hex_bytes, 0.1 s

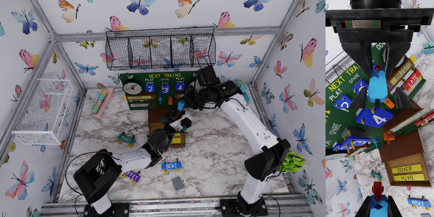R 79 655 489, -53 76 38, 73 63 -26, 25. L 59 669 452, 44 -14 88, 73 64 -26, 40. Camera 945, -2 82 57, 100 2 0

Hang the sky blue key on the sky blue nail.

800800800800800800D9B8188017C180280A7FB93F
